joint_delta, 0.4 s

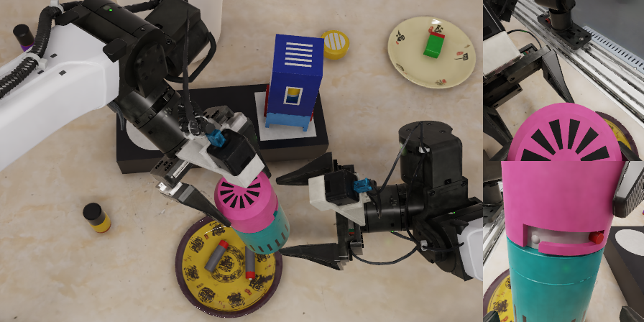R joints 18 84 23 19 -66 -42, 211 -75 124, 1 97 -26, 100 1 6, 88. L joints -35 109 92 -73 56 97, 213 -12 199, -48 -67 -56, -77 63 -10, 66. Camera 3 -2 745, 41 -2 -91, -1 -100 2

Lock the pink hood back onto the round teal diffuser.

R457473528353453444499 L500500499500499500459
